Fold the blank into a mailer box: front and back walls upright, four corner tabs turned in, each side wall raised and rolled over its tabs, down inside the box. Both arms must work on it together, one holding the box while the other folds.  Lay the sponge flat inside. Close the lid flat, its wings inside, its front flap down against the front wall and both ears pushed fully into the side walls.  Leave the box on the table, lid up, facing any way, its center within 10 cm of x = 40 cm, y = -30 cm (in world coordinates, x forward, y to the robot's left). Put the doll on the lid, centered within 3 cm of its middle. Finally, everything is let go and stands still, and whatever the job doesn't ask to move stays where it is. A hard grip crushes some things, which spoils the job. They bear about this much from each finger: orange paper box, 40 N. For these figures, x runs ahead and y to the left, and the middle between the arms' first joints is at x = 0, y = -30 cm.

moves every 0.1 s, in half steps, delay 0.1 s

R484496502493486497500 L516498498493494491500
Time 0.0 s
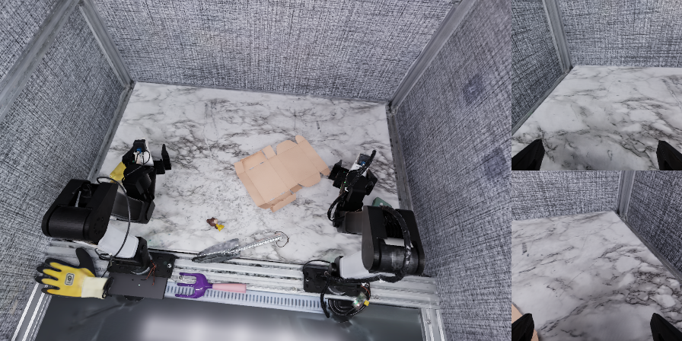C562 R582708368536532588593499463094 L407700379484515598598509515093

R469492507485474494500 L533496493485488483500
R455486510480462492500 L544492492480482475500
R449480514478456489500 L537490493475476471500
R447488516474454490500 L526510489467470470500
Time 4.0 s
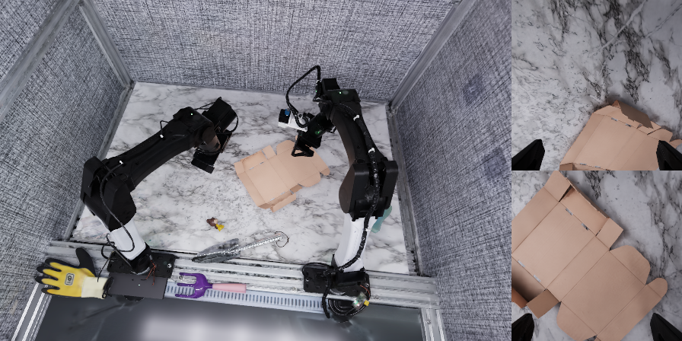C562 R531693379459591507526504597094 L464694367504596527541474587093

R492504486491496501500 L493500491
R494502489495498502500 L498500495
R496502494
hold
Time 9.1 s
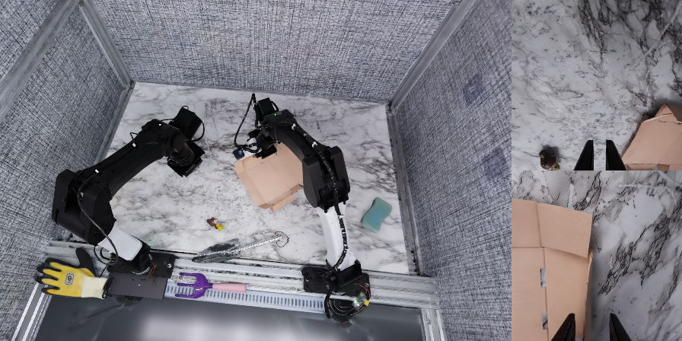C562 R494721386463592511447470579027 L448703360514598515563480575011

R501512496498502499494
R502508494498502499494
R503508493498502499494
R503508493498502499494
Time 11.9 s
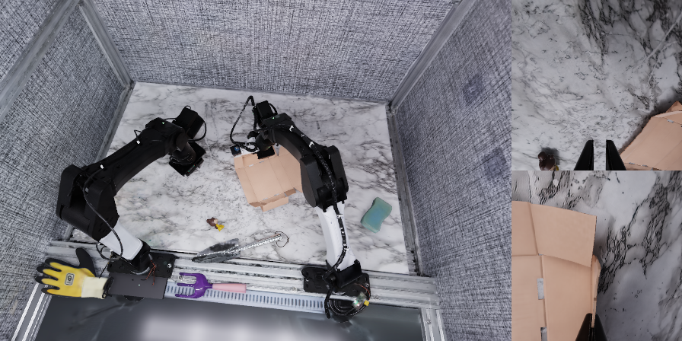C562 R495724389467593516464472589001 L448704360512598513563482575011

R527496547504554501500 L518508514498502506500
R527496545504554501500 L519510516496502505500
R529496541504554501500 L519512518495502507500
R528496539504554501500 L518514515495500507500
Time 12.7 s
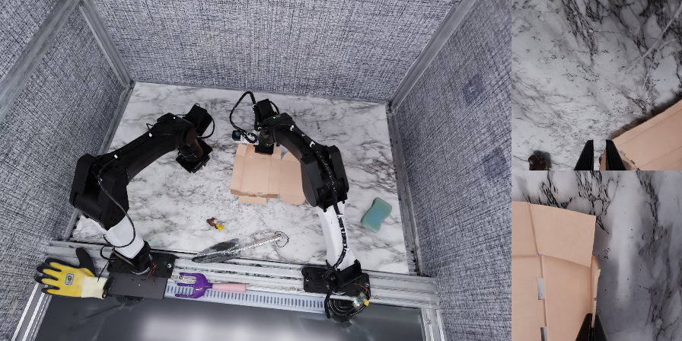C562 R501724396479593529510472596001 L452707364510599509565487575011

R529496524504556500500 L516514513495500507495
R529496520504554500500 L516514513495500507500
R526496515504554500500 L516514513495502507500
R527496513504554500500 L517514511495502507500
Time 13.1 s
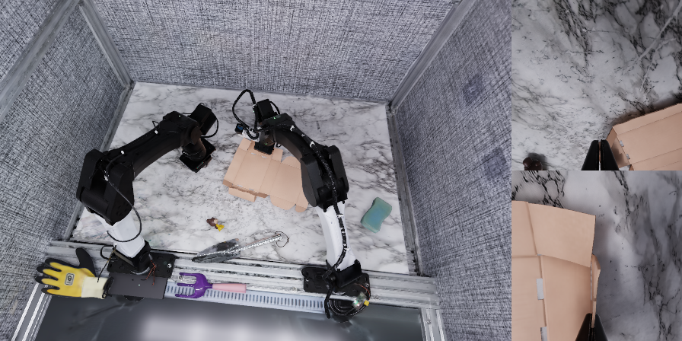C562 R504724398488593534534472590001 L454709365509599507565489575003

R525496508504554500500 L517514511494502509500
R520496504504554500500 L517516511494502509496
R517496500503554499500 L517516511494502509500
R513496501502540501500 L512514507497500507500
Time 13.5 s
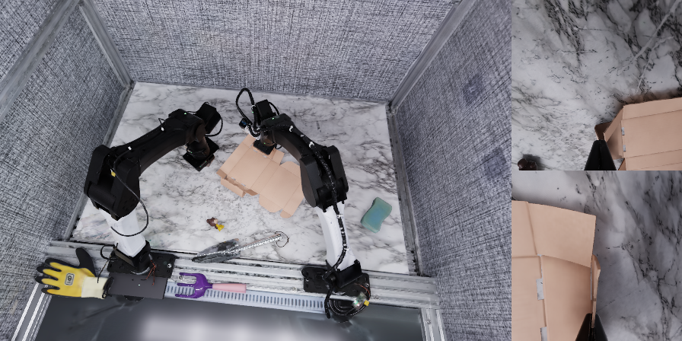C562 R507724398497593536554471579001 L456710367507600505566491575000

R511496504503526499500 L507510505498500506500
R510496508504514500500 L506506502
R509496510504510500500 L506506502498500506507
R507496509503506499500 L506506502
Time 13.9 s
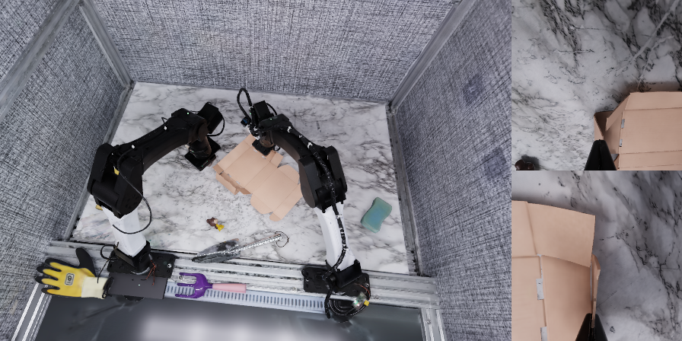C562 R508724397501593536563472572001 L456711367507600504566492575000

R505496509 L506506502
R503496510 L504508501
R501496509 L500506500
R501496509
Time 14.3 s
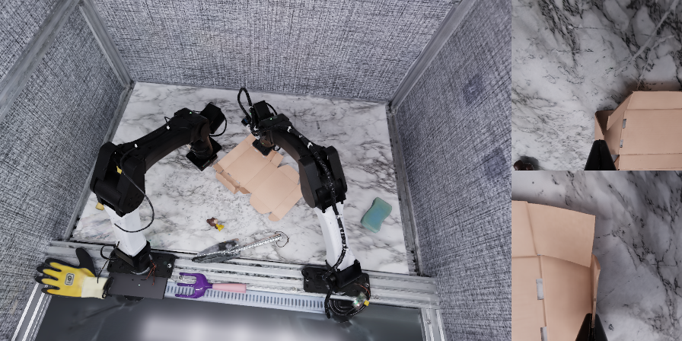C562 R508724398502593537565471571001 L457712367505600504566494575000

R500502504
R499504502
R497506501
R498506499
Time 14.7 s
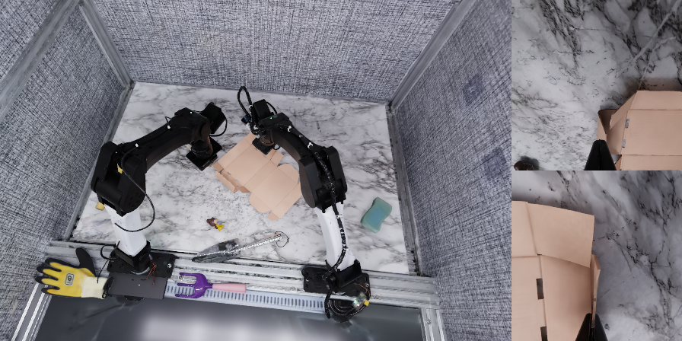C562 R508723398502593538565470570001 L457712368504600504566495575000

R500506500
R500508500
R500506500
R498508499
R498506499
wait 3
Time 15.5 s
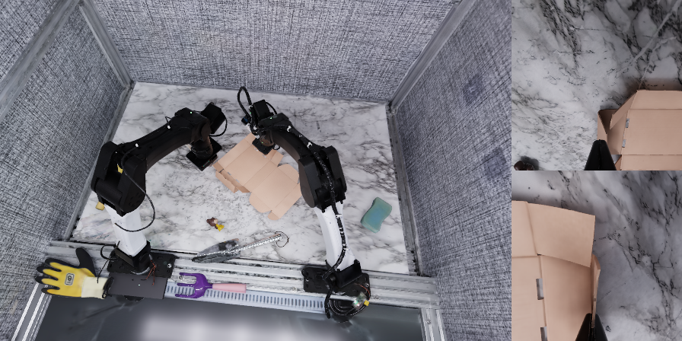C562 R508724398502593537565470570001 L457712368504600504566495575000

hold
L497522501500504500500
L492544503500508500500
L492560503500506500500
L493570502500506500500
L498548506
L499526508503504497500
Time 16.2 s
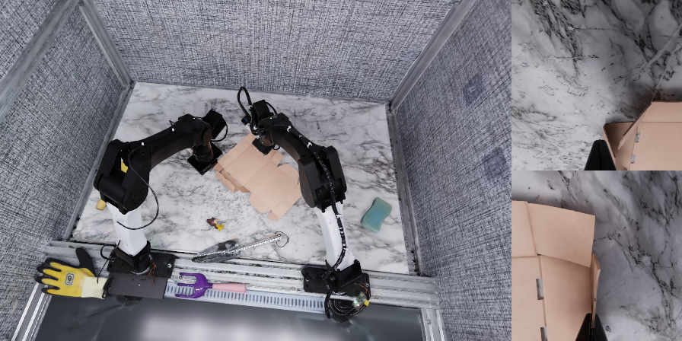C562 R508724398502593537565470570001 L456719367503600502568497573000

L509506514506502496500
L517500517
L522496520
L529490524
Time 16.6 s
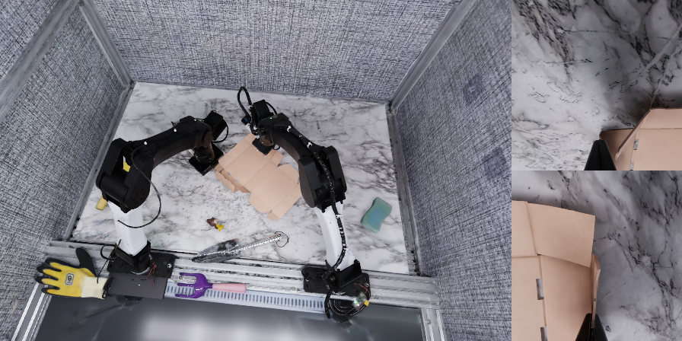C562 R508724398502593537565470570001 L457721369504600503569495573000

L528486522
L528488517
L524494516
L522498515
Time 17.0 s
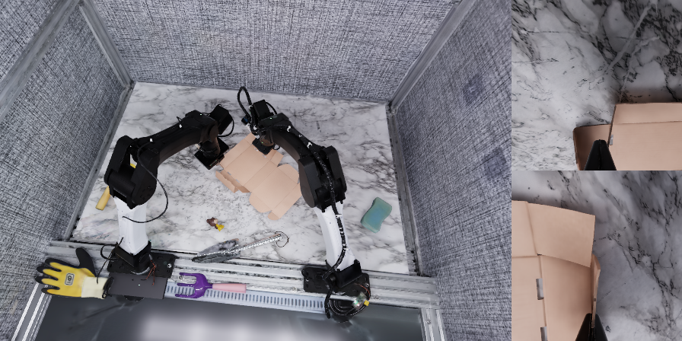C562 R508724399502593537565470570001 L462719374505600506569492572000

L514502508
L506502500
L500502496
L498500495
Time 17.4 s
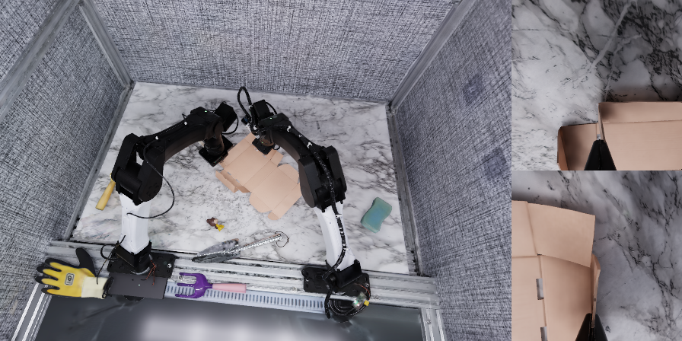C562 R508724399502593537565470570001 L465719376505600505569493572000

L502482479
L505462465
L518458443501500496500
L527452425507500492500
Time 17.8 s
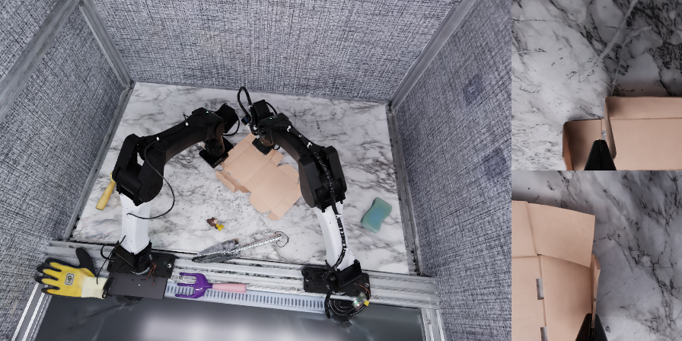C562 R508724399502593537565470570001 L465718373504600503569495572000

L521458435510498491500
L530470439513496488500
L538482446514496486500
L540490441514494486500
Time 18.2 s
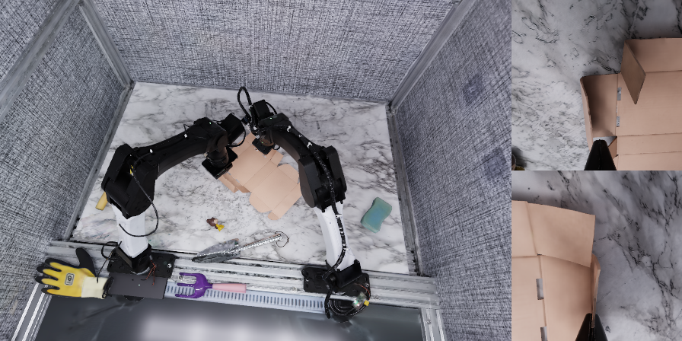C562 R508724399502593537565470570001 L470714361506600505570493571000

L550490438517496485500
L554488440520494482500
L545490451520494482500
L538504470517492485500
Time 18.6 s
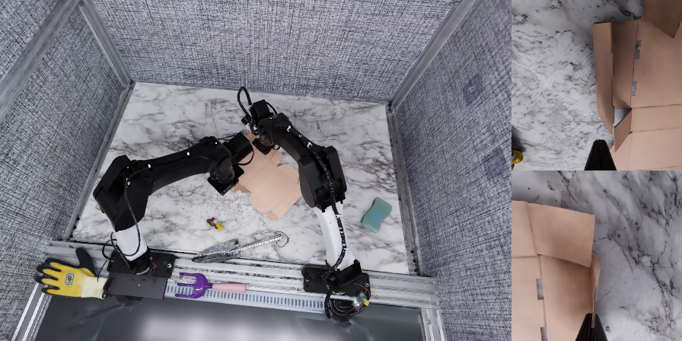C562 R508724399502593537565470570001 L477715348509599508571488570000

L533520483513492488500
L523536496510492491500
L516546502507494492500
L510534508507496494500
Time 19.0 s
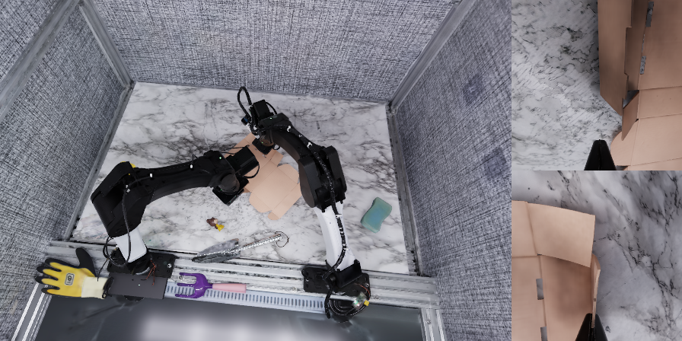C562 R508724399502593537565470570001 L481718343512598512569483570000

L507524509506498496500
L511506515506498496500
L515498523
L518494526
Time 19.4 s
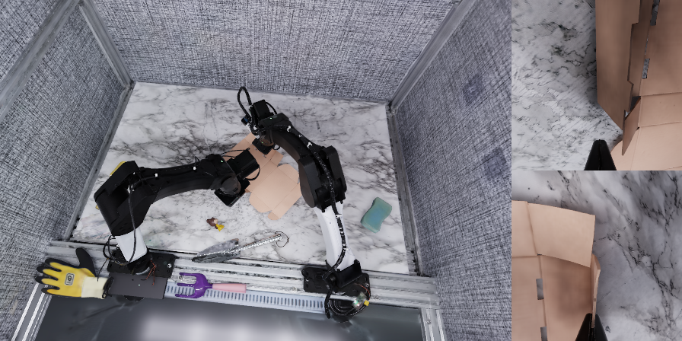C562 R508724399502593537565470570001 L482722344514598514568481571000

L524486533
L522484530
L519488529
L516494530
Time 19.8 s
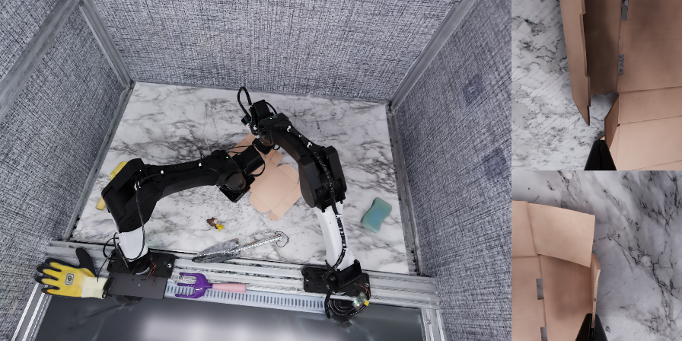C562 R508724399502593537565470570001 L487720348515598515567479571000

L514498531
L506498524
L498498516
L494498509
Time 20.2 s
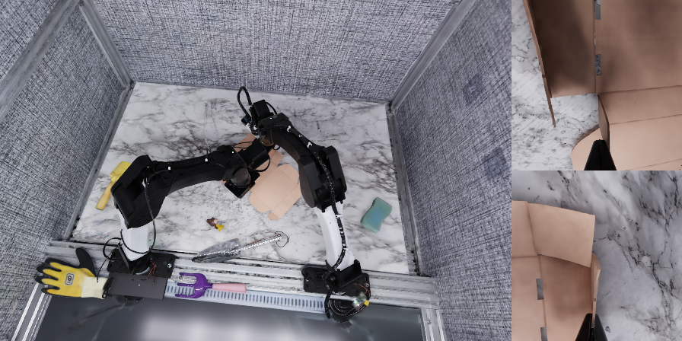C562 R508724399502593537565470570001 L490720351515598515567479571000

L494498509
L487476512
L476456516
L467448541507502494500
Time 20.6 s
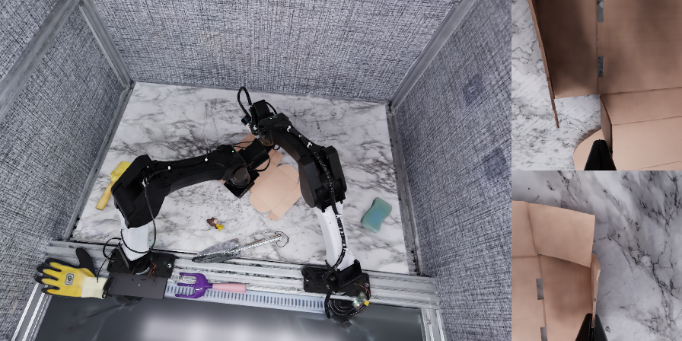C562 R508724399502593537565470570001 L489720351514598514567480571000

L465446557511502487500
L473452552514504486500
L483460549515504484500
L495470541513508484500
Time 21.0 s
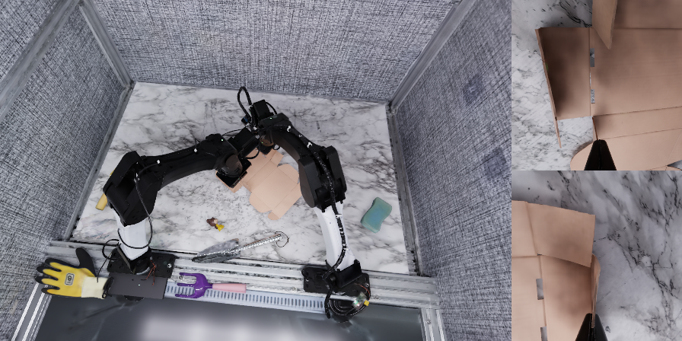C562 R508724399502593537565470570001 L482715359514597517565477572000

L497476542513506484500
L495478539512506485500
L498480532511506487500
L501482524510506487500
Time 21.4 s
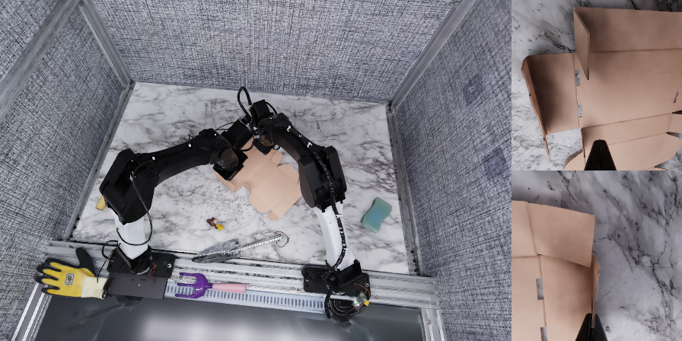C562 R508724399502593537565470570001 L481714365518596521565473571000

L500482522509504488500
L500484522509504488500
L498484521508504490500
L498486521508504490500
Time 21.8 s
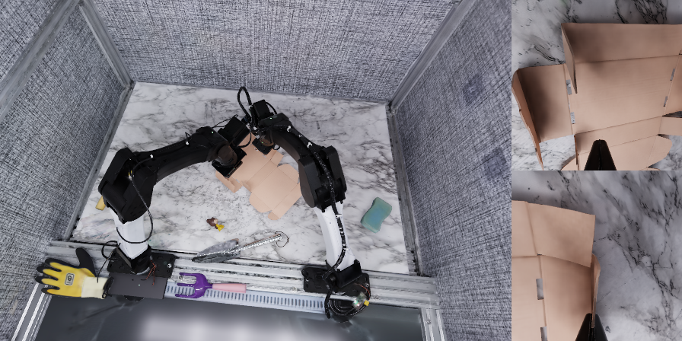C562 R508724399502593537565470570001 L480714368520595523565470570000

L501486513506504490500
L503486510506504491500
L505488504506504491500
L505488504505502493500
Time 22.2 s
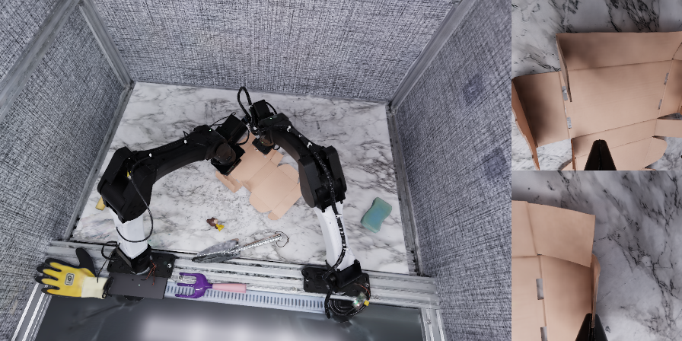C562 R508724399502593537565470570001 L479713370521595523565468569000

L505488504505502493500
L503488503505502493500
L503490503505502493500
L501488503504502495500
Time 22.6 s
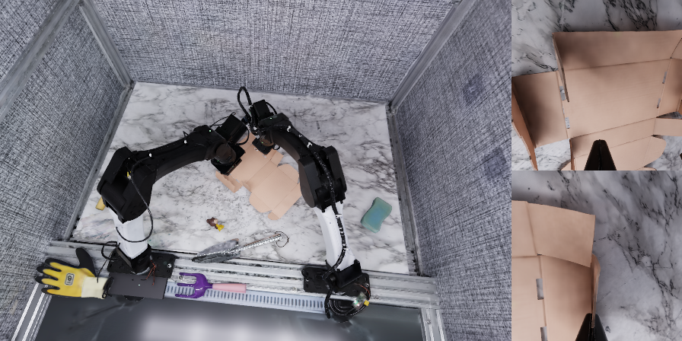C562 R508724399502593537565470570001 L480713370522595524565467569000

L503486503
L503490503
hold
hold
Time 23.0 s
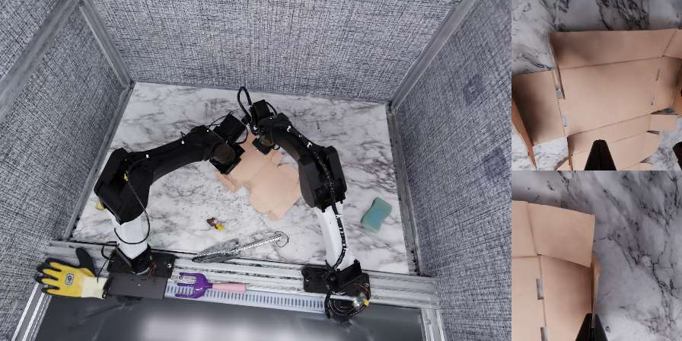C562 R508724399502593537565470570001 L480712370525593525565465567000

hold
hold
R500500500500500500523
R500500500500500500523
R500500500500500500515
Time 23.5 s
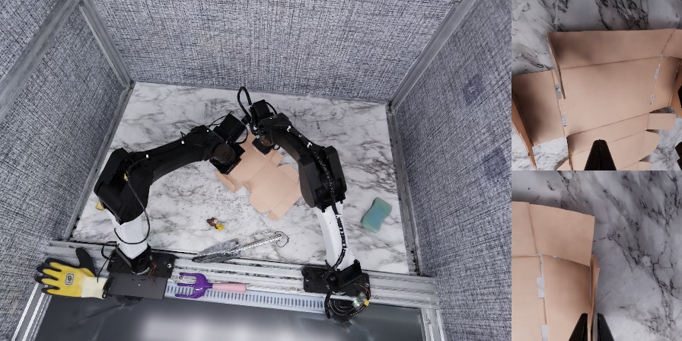C562 R508724399502593537565470570015 L480712370525593525565464567000

hold
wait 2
R498478493501498513510 L504514506
R498456488502494529510 L510526513
R497434481501490541514 L516536519
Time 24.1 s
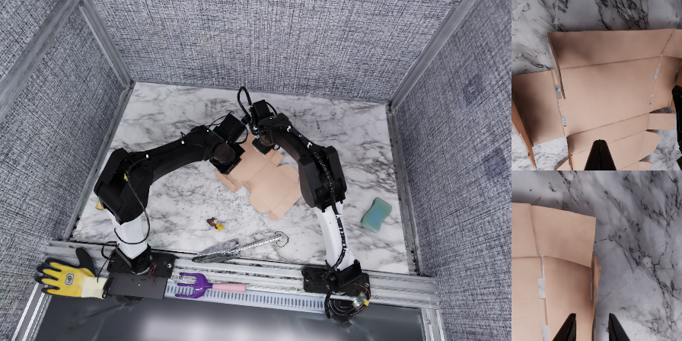C562 R508724398500593537565472571028 L480712370525593526565464567000

R498404484504490551509 L518548524497498501500
R466410515506492545510 L520552525
R437436533501494537507 L522544526
R429470534494494526505 L521530523
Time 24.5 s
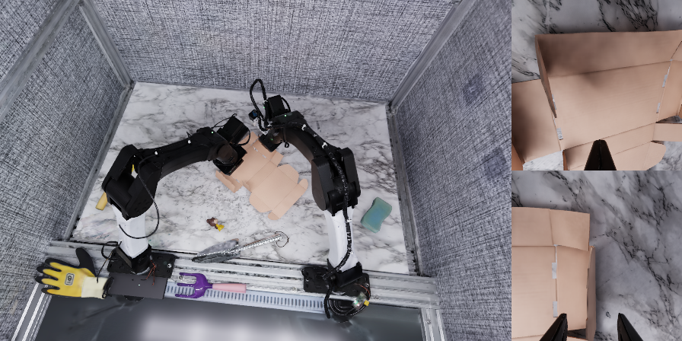C562 R508715398482591536568485572042 L482718372524594524565466568000

R424502528484496519507 L519528523
R428528515473498515506 L519530523
R439528508474500511500 L518530520
R463520490477502508500 L515538517
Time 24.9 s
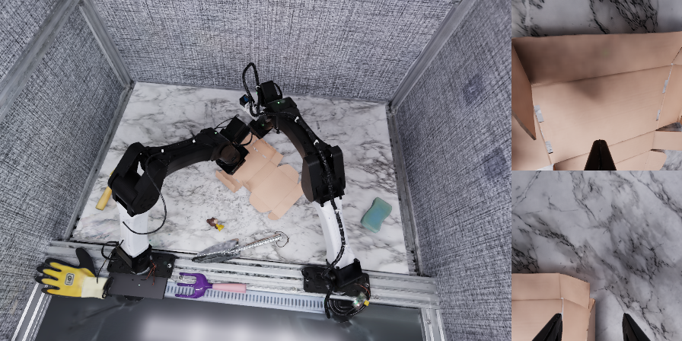C562 R496712409471589536567492574048 L483721374525594525565465567000

R488512471481502503500 L513544511
R498504473487502501500 L509540510
R497498481490502503500 L507538505
R496498488495502502500 L502538501
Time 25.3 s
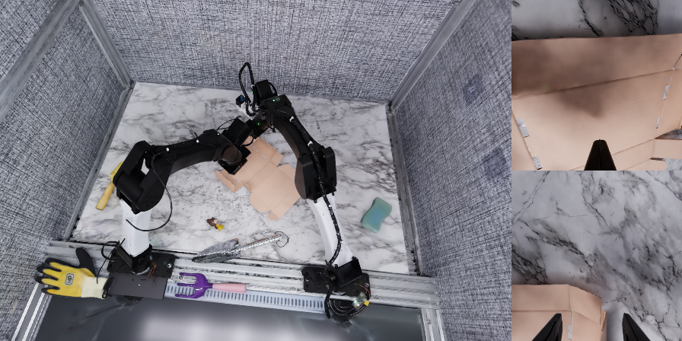C562 R494715408470590530567498574048 L485723376526593526565463567000

R495496490 L499540497
R495496491 L498540495
R497496492 L496538494
R497498492 L492544488491498505500
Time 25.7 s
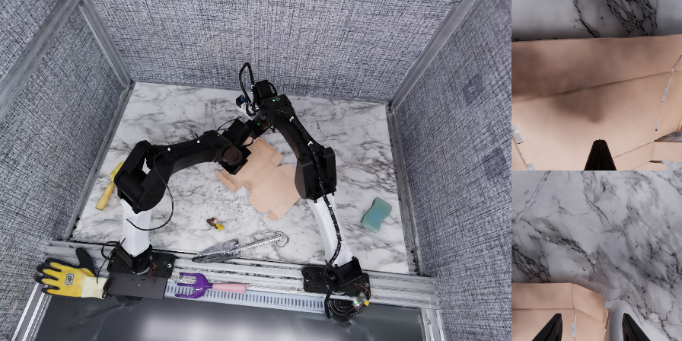C562 R493715407469591529568499573048 L485724377526593527564462567000

R500496496 L486552482488498508500
R501492498 L480560475485498511500
R499486502 L477564472483498515500
R499488502 L474564468482498514500
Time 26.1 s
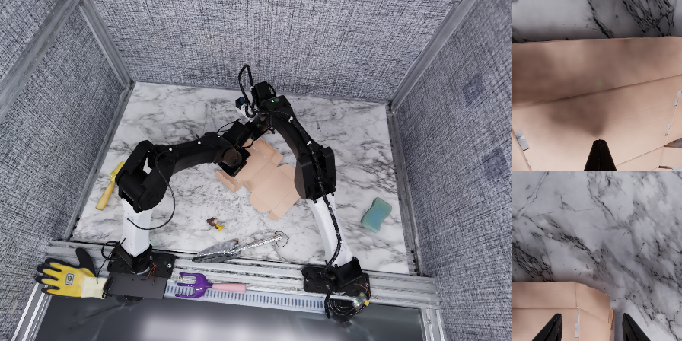C562 R493716406470591527568501573048 L484727376525594525565465567000

R499486502 L473564466481498516500
R501486503 L471562465481498516500
R500488504 L468568462478498517500
R499490504 L466574456477498519500
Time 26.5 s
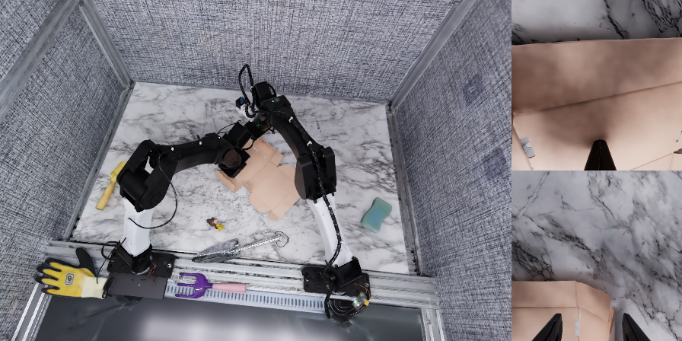C562 R493715406470591528568501573048 L484729375524594524565466568000

R499496504 L466574456477498519500
L462578455475498520500
L459582452474498522500
L456586448472498523500
L455590446471498525500
L454592443471498525500
L453592445471498525500
L453592445471498525500
L454592443471498525500
L454592443471498525500
L453590445471498525500
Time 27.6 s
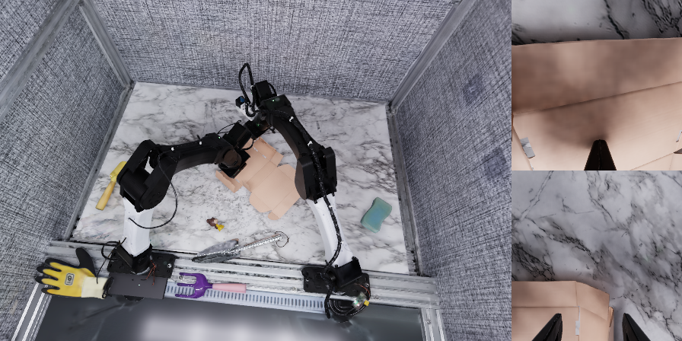C562 R493714406469591528568500573048 L484729375524594524565466568000

L453590445471498525500
L453592445471498525500
L453590445471498525500
R497518503 L452590442467498528500
R491532505 L452588442464498531500
R488546508 L450588442463498533500
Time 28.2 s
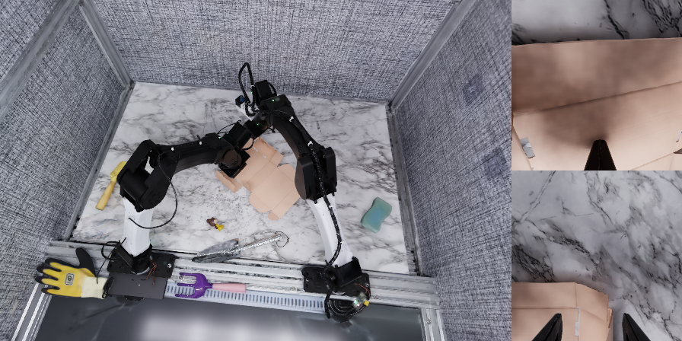C562 R493714407469590529568500573048 L484729375523594523565467568000

R486564508 L448586441461498534500
R492574503493500497500 L448586441464498531500
R500584500491500496500 L448586441467498530500
R503574497491502496500 L448586441469498529500
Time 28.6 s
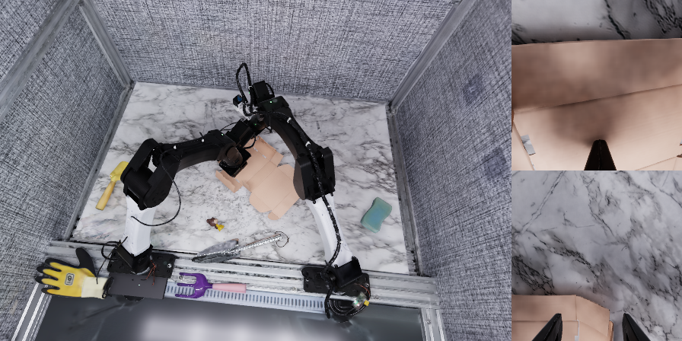C562 R490716409467589531567498574048 L484729375521596520566471569000

R506560496491502496500 L448586441469498529500
R501552487491502496500 L448586441469498529500
R495552479491502496500 L448586441469498529500
R491546468489502496500 L448586441469498529500
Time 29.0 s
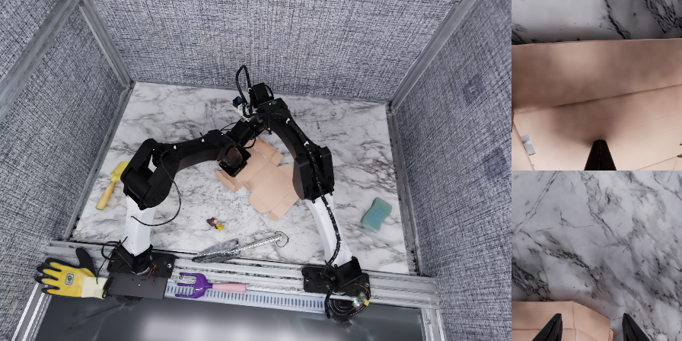C562 R490718409467589532567498574048 L484729375521596520566471569000

R489530463491502496500 L448586441469498529500
R490504466494502498495 L448586441469498529500
R495488468498502499495 L448586441469498529500
R507484481501504498494 L448586441469498529500
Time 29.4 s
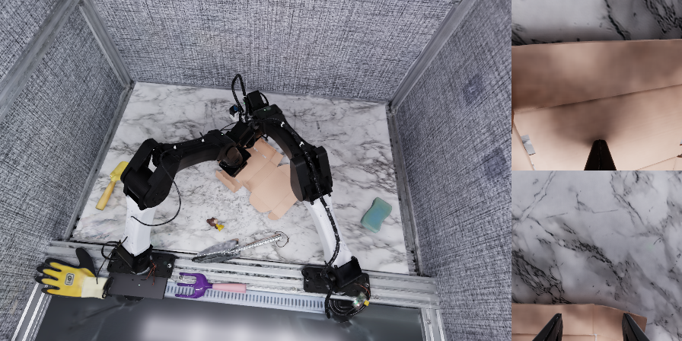C562 R487723404468591527566501575047 L484729375521596520566471569000

R517488496503504499494 L448586441469498529500
R518494503501504498494 L448586441469498529500
R518500503499504497494 L448586441469498529500
R516504498497502497494 L448586441469498529500
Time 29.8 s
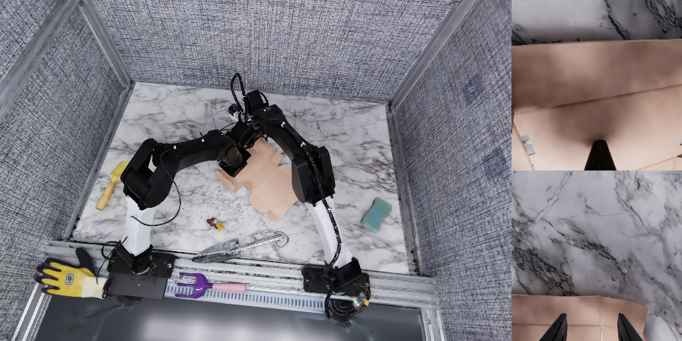C562 R487720403468590529566500575040 L484729375521596520566471569000

R514502497497502497494 L448586441469498529500
R514502497497502497494 L448586441469498529500
R514502497497502497494 L448586441469498529500
R514502497497502497494 L448586441469498529500
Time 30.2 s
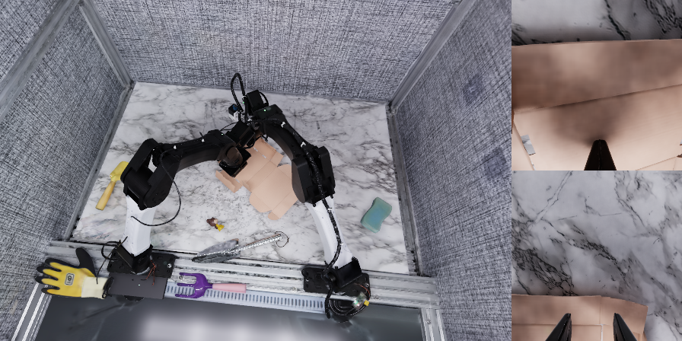C562 R487720403468590529566500575033 L484729375521596520566471569000

R514504497497502497494 L448586441469498529500
R513502499496502499494 L449586439469498529500
R511502500498502499494 L448586441469498529500
R508500501498502499494 L448586441469498529500
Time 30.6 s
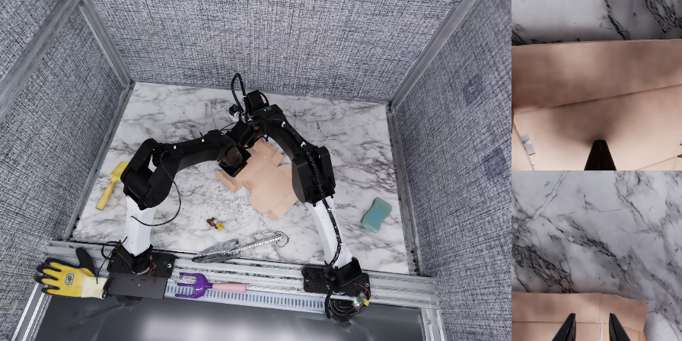C562 R488721402468591528567501574026 L484729375521596520566471569000

R504500500500500500494 L448586441469498529500
R501500498500500500494 L448586441469498529500
R498498499500500500494 L448586441469498529500
R498500499500500500494 L448586441469498529500
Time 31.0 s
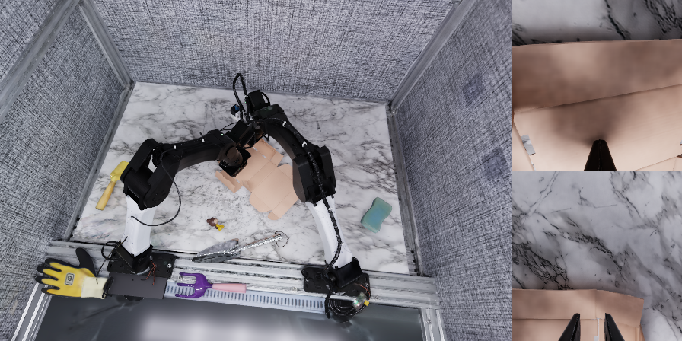C562 R489721402469591527567501574019 L484729375521596520566471569000

R498498499500500500494 L448586441469498529500
R498498499502500501494 L448586441469498529500
R498498499502500501495 L448586441469498529500
R498500499500500500495 L448586441469498529500
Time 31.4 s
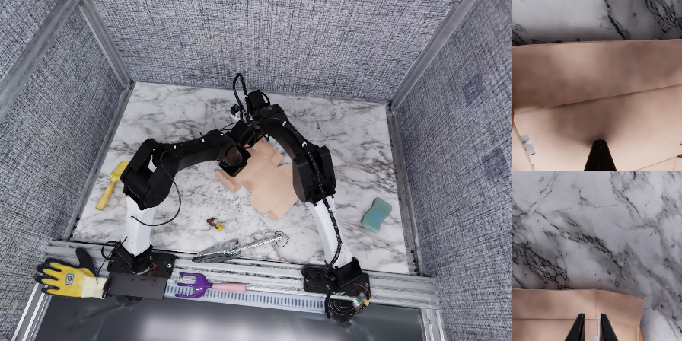C562 R489721402469591527567501574012 L484729375521596520566471569000

R497500501500500500495 L448586441469498529500
L448586441469498529500
L448586441469498529500
L448586441469498529500
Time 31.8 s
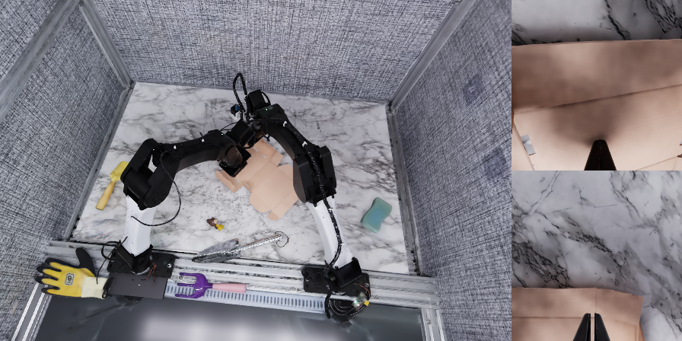C562 R489720402469591528567501574004 L484729375521596520566471569000

L448586441469498529500
L448586441469498529500
R500504500500500500496 L448586441469498529500
R501508498 L448586441469498529500
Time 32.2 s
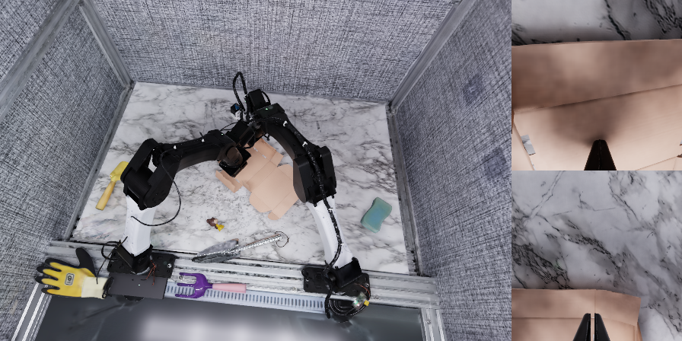C562 R489720403469591528567500574002 L484729375521596520566471569000

R501508498 L448586441469498529500
R501508498 L448586441469498529500
R501508498 L448586441469498529500
R503508499498500499507 L448586441469498529500
R503508499 L448586441469498529500
R511508487 L448586441469498529500
R521506478499500502500 L448586441469498529500
R531506469 L448586441469498529500
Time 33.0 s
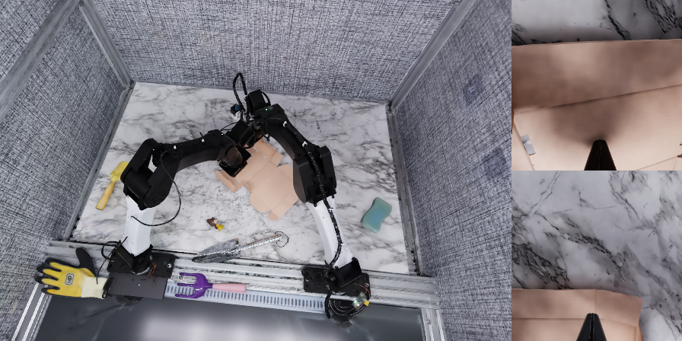C562 R489722401469591527567501574000 L484729375521596520566471569000

R533486476504502506500 L448586441469498529500
R525470491513502511500 L448586441469498529500
R519470497516500515500 L448586441469498529500
R512480496516498515500 L448586441469498529500
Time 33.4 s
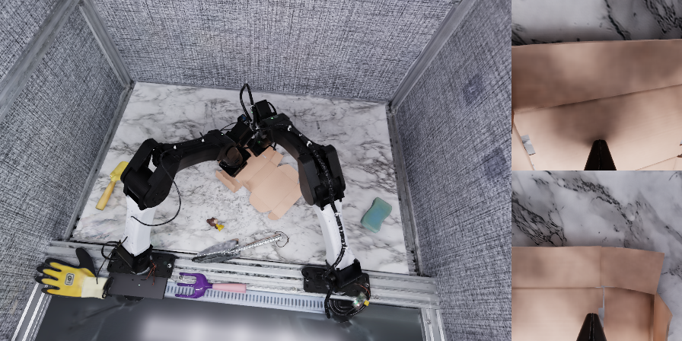C562 R496726394471593524569502573000 L484729375521596520566471569000

R508486497516498515500 L448586441469498529500
R501484503512496513500 L448586441469498529500
R499482504512496513500 L448586441469498529500
R499480508514496514500 L448586441469498529500
